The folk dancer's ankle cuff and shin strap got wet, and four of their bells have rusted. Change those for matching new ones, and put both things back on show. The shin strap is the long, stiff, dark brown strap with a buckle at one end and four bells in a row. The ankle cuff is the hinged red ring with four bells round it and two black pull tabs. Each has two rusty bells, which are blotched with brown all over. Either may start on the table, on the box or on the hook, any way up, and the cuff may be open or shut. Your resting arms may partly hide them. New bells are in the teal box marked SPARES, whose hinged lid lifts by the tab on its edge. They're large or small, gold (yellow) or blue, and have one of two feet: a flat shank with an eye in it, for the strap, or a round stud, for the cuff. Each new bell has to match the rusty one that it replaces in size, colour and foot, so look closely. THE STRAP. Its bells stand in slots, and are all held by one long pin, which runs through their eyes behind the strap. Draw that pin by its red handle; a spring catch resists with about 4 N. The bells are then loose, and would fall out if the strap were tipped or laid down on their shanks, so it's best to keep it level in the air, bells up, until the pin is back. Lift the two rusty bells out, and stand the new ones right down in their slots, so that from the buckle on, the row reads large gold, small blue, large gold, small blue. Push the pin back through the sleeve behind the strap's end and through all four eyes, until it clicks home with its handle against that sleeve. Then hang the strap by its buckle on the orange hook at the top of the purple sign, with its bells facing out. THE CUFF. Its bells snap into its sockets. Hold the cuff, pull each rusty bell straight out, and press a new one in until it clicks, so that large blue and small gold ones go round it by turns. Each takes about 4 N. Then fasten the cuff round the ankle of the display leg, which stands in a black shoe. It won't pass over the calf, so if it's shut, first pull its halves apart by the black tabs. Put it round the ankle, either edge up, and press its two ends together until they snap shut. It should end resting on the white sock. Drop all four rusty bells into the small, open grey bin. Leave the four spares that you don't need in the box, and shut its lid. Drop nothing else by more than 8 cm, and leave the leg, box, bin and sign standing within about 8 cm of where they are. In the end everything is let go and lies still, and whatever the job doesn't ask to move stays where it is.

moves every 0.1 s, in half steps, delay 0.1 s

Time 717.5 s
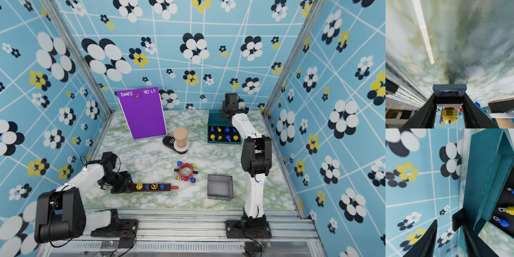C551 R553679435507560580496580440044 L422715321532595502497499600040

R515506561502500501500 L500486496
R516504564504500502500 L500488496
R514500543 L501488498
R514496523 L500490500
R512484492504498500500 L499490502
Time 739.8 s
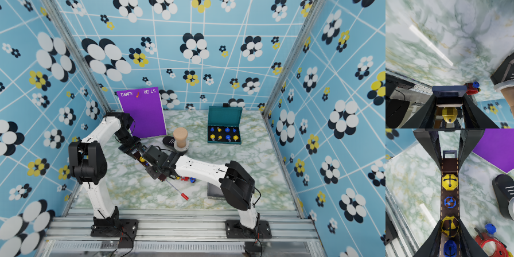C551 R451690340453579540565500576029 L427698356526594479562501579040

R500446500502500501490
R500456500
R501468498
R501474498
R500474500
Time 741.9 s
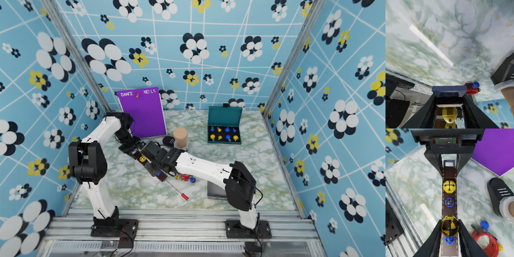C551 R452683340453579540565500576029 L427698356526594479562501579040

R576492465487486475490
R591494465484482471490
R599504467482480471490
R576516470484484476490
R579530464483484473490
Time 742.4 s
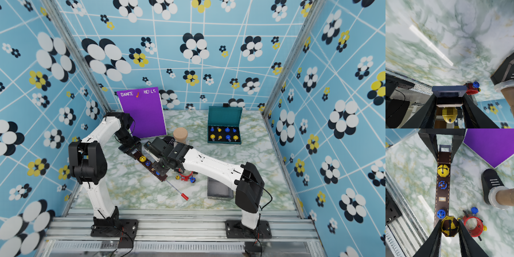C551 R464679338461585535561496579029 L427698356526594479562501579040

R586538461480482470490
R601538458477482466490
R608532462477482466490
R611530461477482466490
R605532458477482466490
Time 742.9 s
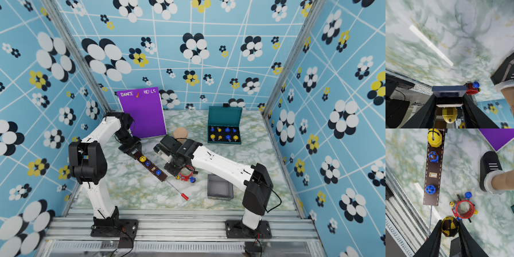C551 R480681335473593526554492584029 L427698356526594479562501579040

R606534456477482466490
R607534455476482466490
R609532454474480465490
R609530454475480463490
R612532452475480463490
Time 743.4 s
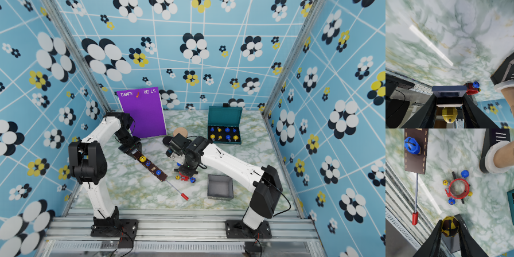C551 R496683333486597518546490588029 L427698356526594479562501579040

R613532451475480463490
R615530451475482463490
R616528454475482461490
R615528456475482461490
R616530454475482461490
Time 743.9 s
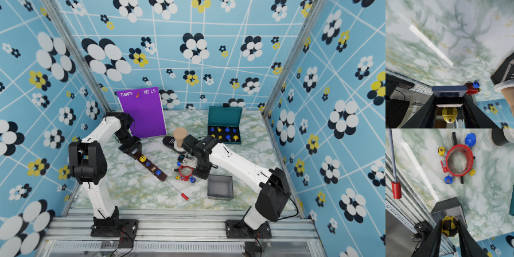C551 R513686329501600510537490592029 L427698356526594479562501579040

R610530456475482463490
R601528457476484466490
R581522463479486473490
R559530464481490479490
R543536466483492484490
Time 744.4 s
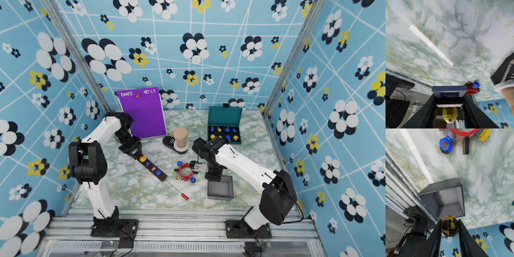C551 R528690326516599504530491595029 L427698356526594479562501579040

R533540469482494486490
R527538472486496487490
R523532477487498490490
R523532477487498490490
R523530477487500490490
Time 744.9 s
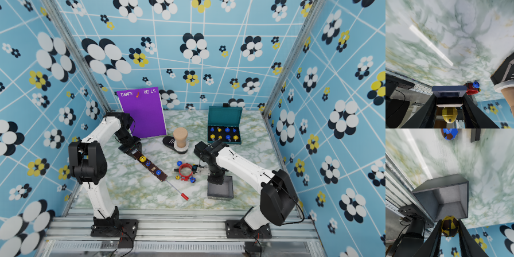C551 R531695325520598502527492596029 L427698356526594479562501579040

R524532475487500490490
R522532475485500489490
R522526475485498489490
R519520476485498489490
R522518475485498489490
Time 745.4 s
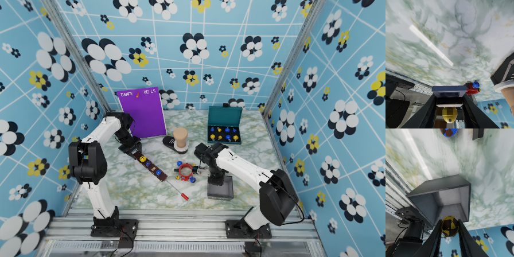C551 R532698325520598503527492596029 L427698356526594479562501579040

R523518473485500489490
R523518473485500489490
R523516473483500488490
R519512476484500491490
R512508481488500493490
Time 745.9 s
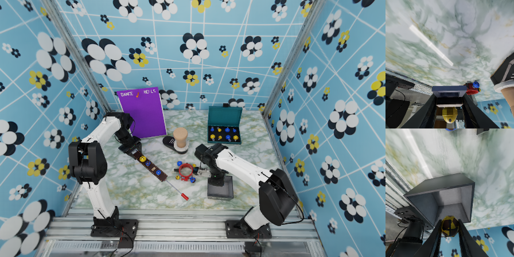C551 R533699324522598501527493596029 L427698356526594479562501579040

R509504484491500496490
R505502489
R501500494
hold
hold
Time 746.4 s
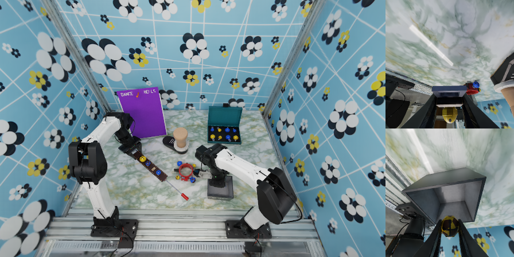C551 R535700322525597497527496596029 L427698356526594479562501579040

hold
hold
R497500501500500500514
R497500501500500500512
R499500502502500501510
hold
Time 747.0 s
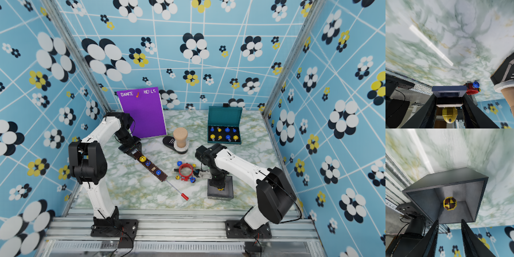C551 R535700322525597496527497596040 L427698356526594479562501579040

hold
hold
R487478501502504505500
R473460502502510510500
R445454511508514517500
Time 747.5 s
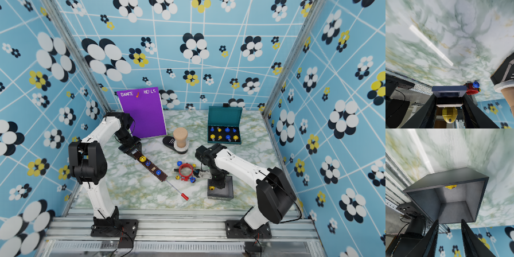C551 R534699322525597496527497596040 L427698356526594479562501579040

R421460521512516523500
R410472522513514525500
R426486516508512521500
R421486522510514522500
R412482527513516525500
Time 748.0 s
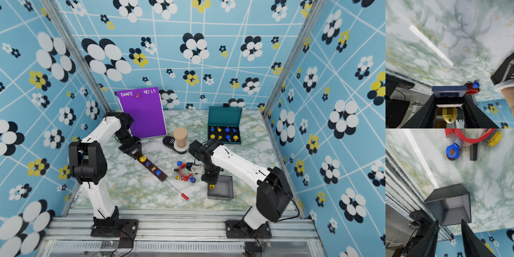C551 R523693324513599500534496594040 L427698356526594479562501579040

R396476534518518529500
R416480529515516526500
R414478528515514526500
R409478530515514526500
R396472534516512529500
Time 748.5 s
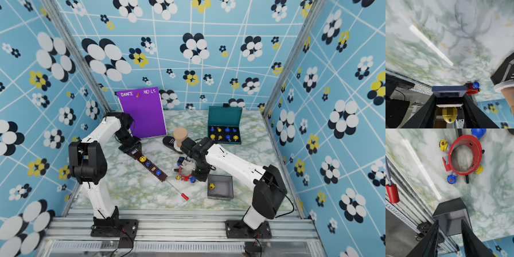C551 R510690328501600506541494591040 L427698356526594479562501579040

R389470535517512531500
R388468537518514534500
R391470536516514533500
R388468537518514534492
R386468538518516534492
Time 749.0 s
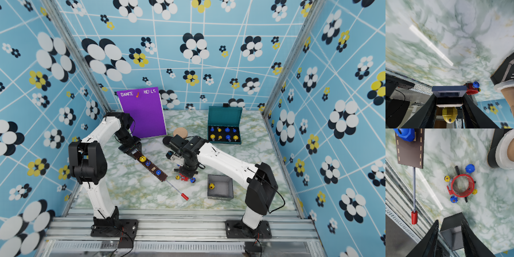C551 R494686332488598514547493588038 L427698356526594479562501579040

R384466537519516537495
R409470530516512529500
R410470533516512529500
R402466536517514531500
R388464539520514535500
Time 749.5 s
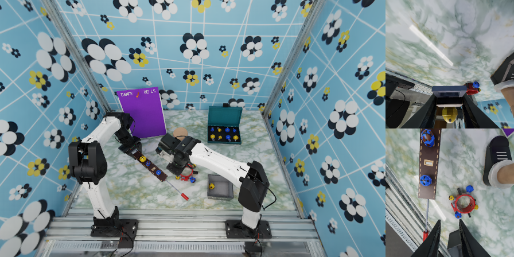C551 R479683336477595521553495584032 L427698356526594479562501579040

R380464540521516537500
R382464541521516537500
R390464542522516536500
R407464538520514530500
R418472534519512528500
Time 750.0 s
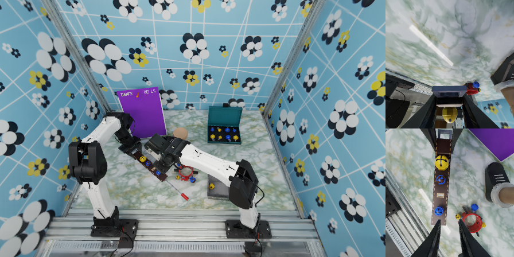C551 R463682339465589528559497581032 L427698356526594479562501579040

R427478532517512527500
R433484530516510524500
R437484525514510523500
R442486523515508522500
R447484521514508519500
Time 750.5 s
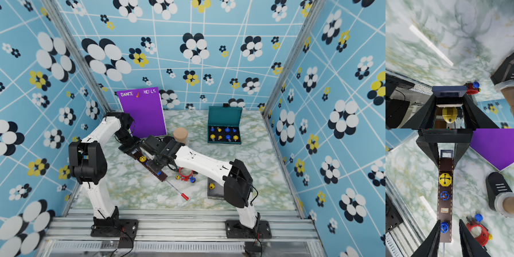C551 R455682341460585533562499578032 L427698356526594479562501579040

R449484522514506519500
R452488521513506516500
R452488521512506518500
R457486519513506516500
R462482516511506516500
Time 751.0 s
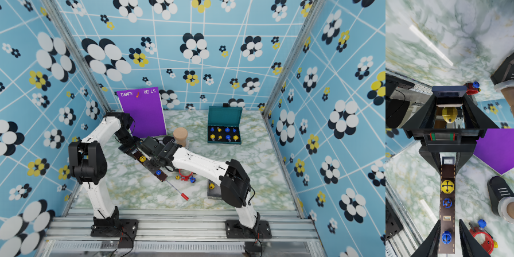C551 R451683342457583536563500577032 L427698356526594479562501579040

R468482514510506513500
R470484513510504513500
R472484514510504511500
R471484511510504511500
R476486511507504509500
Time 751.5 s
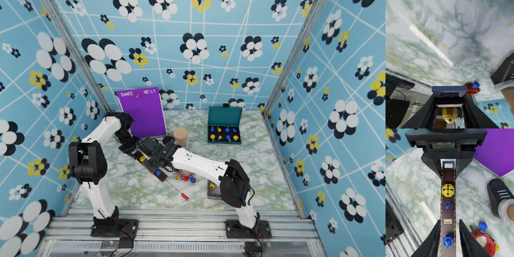C551 R449682343455581538564500577032 L427698356526594479562501579040

R481488509505502509500
R490486509504502506500
R493486506502502505500
R498488504
R499492502
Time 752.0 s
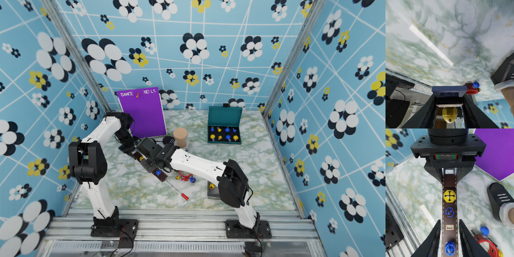C551 R447682344453579540565500576032 L427698356526594479562501579040

hold
hold
hold
R503502499
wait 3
R503502499
hold
hold
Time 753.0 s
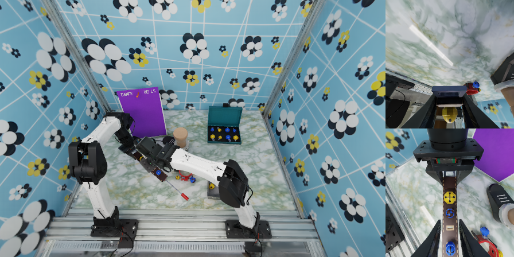C551 R446681344453578541566500576032 L427698356526594479562501579040

hold
hold
R494508504501498503500
R486514507503498503500
R481532509
R478550510
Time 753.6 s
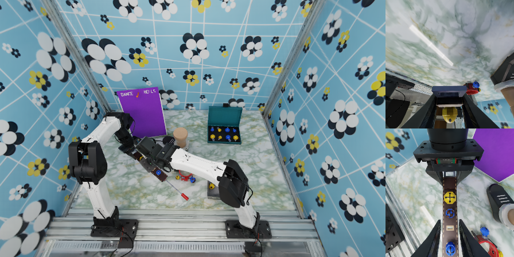C551 R446681345452578541566500576032 L427698356526594479562501579040

R486566507
R495574502498498495500
R498556499
R496534500
R496520500
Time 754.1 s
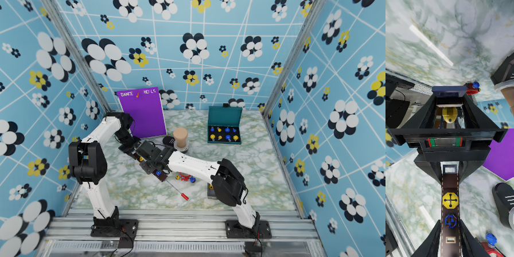C551 R444689346453578541566500576032 L427698356526594479562501579040

R498518499
R501520498
R501520498
R501518498
R501512498
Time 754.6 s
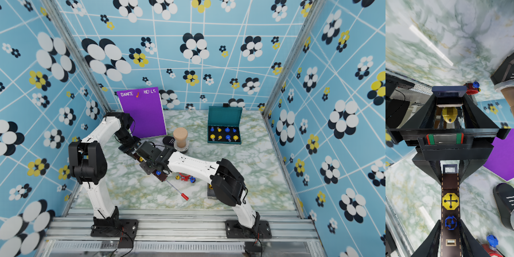C551 R444690346453578541566500576032 L427698356526594479562501579040

R500508500
R500504500500500500468
R500502500500500500468
R501502498500500500481
R500502500498500499481
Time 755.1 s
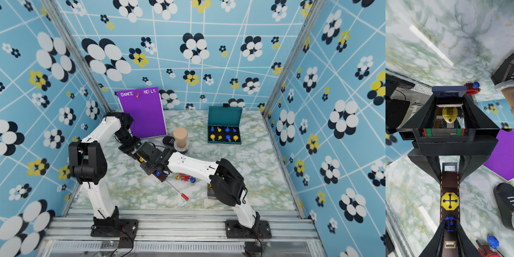C551 R444691346453578541565500576020 L427698356525594479562501579040

R500500500498500499481
R503496497
R506492496497500497490
R507482494
R509472495
R503458497
R500448500499500502490
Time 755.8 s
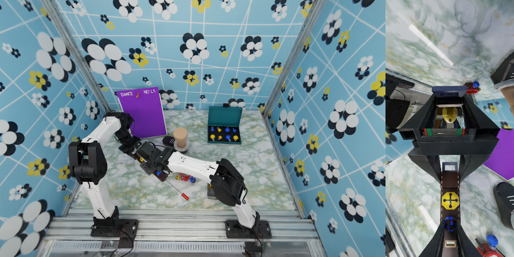C551 R444690345454579540565499576020 L428698355527594479562501579040

R499454502
R500470500
R500476500
R497476501
R497476501
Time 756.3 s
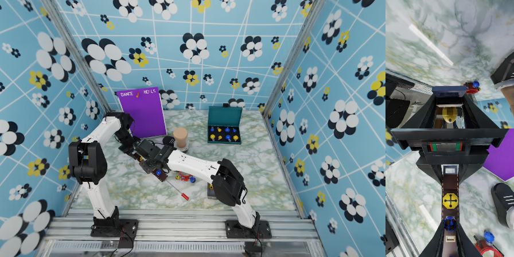C551 R444687345454579540565500576020 L428698355526594479562501579040

R497476501
R499480502
R499486502
R502490501
R502492501
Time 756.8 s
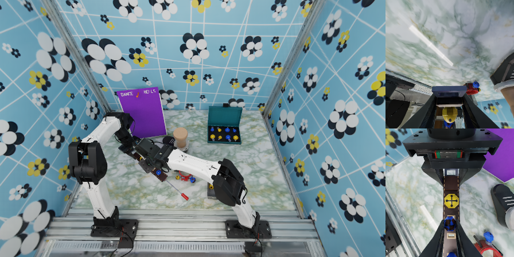C551 R444685345453579540565500576020 L427698356526594479562501579040

R502492501
R501492503
R501492503
R500492500
R500492500
R500492500
R500492500
R500492500
R500492500
R500494500
R526482490495500491490
R552470476488498482490
R549470478488498482490
R564468482486498481490
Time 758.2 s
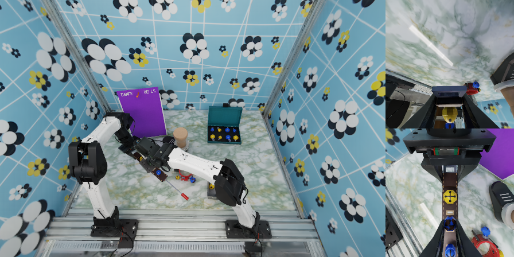C551 R447682344456581538565500576020 L427698356526594479562501579040

R579478484482498477490
R594484484479498473490
R578490486482498477490
R581490478482498477490
R585492476482496477490
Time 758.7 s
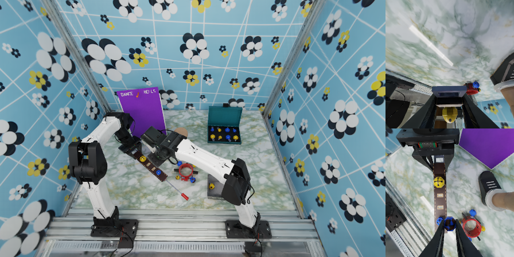C551 R460675345464588532566500575020 L427698356526594479562501579040

R594494475480498476490
R602494476480498476490
R602498475480498476490
R602504470480498476490
R603516464478496475490
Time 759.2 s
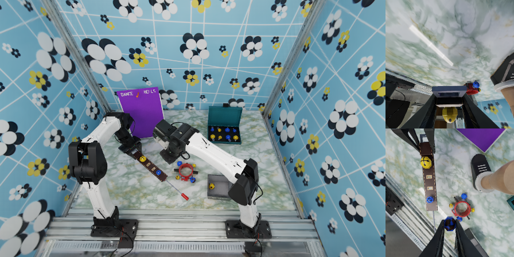C551 R476670343474593525568500574020 L427698356526594479562501579040

R606528461477498473490
R604536462475498472490
R599538462475498472490
R600542460475498472490
R598542460475498472490
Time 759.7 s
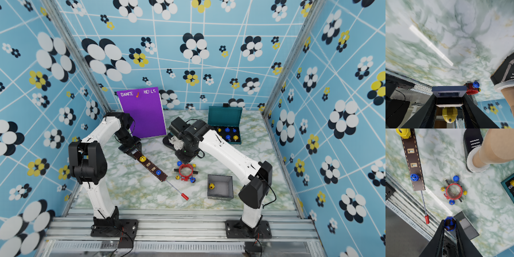C551 R494670340485597517569499572020 L427698356526594479562501579040

R598544455474498474490
R596546454474498474490
R597548452472496473490
R571540461477496477490
R569542460477496477490
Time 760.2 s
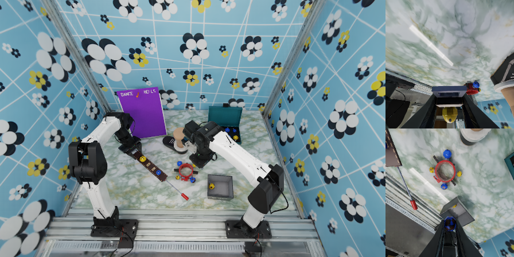C551 R511675335496600507571498570020 L427698356526594479562501579040

R574548456478496475490
R589558451475498472490
R571544461479498478490
R567548461480498476490
R566556459478498475490
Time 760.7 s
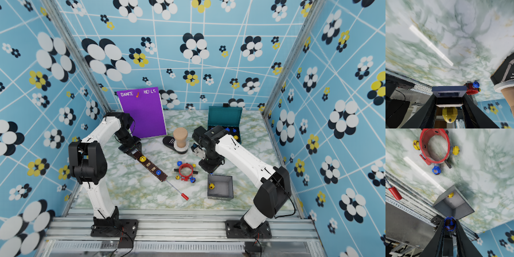C551 R522682331504600499572498570020 L427698356526594479562501579040

R573564453476498474490
R562554462480498476490
R546550470486496483490
R530548476488496486490
R527548477488496488490
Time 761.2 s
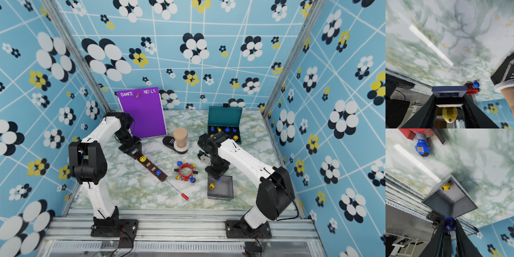C551 R531691326513599491572497569020 L427698356526594479562501579040

R524544480488498488490
R523538482490498489490
R522536479488496488490
R523534477488496488490
R523534477488498488490
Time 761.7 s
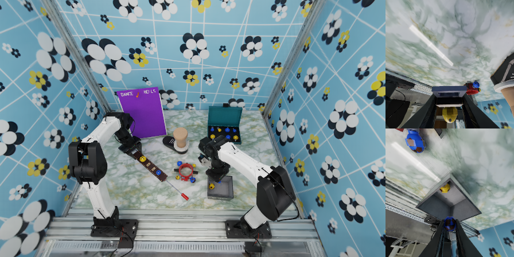C551 R532696325514599490572497569020 L427698356526594479562501579040

R524534475486498487490
R523530477486498487490
R523524477486498487490
R523522477486498487490
R523522477486498487490
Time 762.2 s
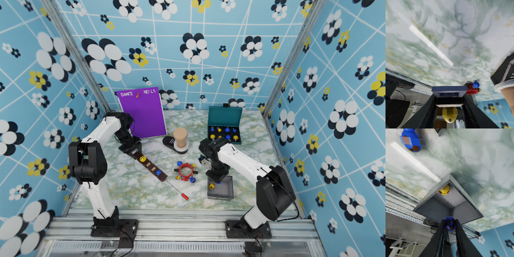C551 R532698325514599490572497569020 L427698356526594479562501579040

R524520475486496487490
R522520475486496487490
R518516477488498488490
R513510484489498491490
R509504489492498492490
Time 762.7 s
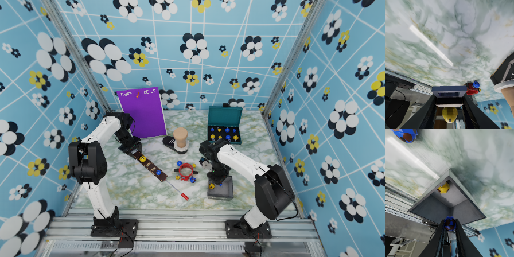C551 R534700323517598487572497570020 L427698356526594479562501579040

R506502492495498496490
R502498494
hold
hold
hold
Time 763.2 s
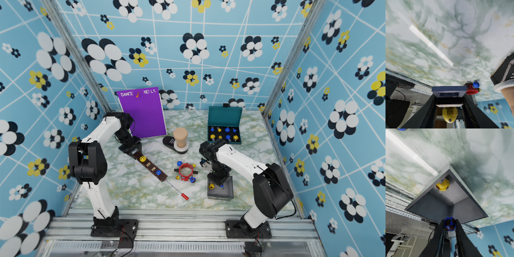C551 R535701322520597485571497570020 L427698356526594479562501579040

hold
hold
R499500502502500501514
R499500502502500501512
R500500500500500500510
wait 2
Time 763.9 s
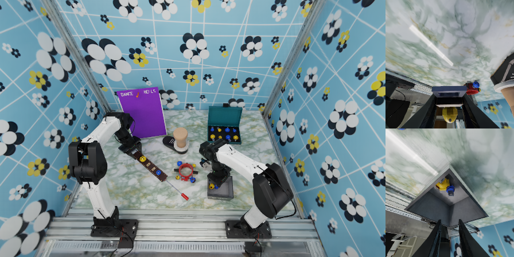C551 R535701322520597484571497570031 L427698356526594479562501579040

hold
R502484516506502502500
R503468529509504504500
R503472558518510508500
R505478585526516511500
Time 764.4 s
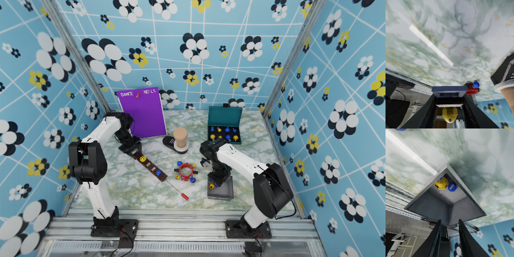C551 R536699324519597485572496569031 L427698356526594479562501579040

R506492596530520511500
R500496607532520512500
R495498613534520512500
R491496618536520513500
R492494621538522514500
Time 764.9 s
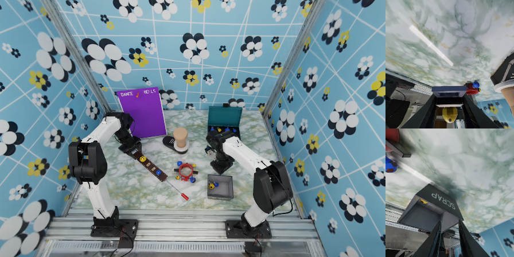C551 R538698338513599497581491558031 L427698356526594479562501579040

R491492622538522514500
R492492621538524514500
R491492622538524514500
R492490625538526514500
R492488619536524513500
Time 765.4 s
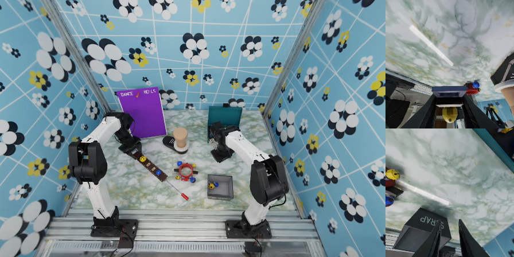C551 R539699356508599511588488546031 L427698356526594479562501579040

R492488621538526514507
R491486622538526514507
R491486622538526514500
R490486629539526515500
R492484629541528516500
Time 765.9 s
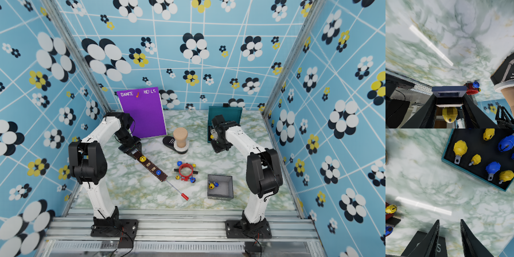C551 R539700372505597525594487532037 L427698356526594479562501579040

R490484629542526514500
R491484631542528514500
R490482633544528515500
R491482631542528514500
R491484631544528515500
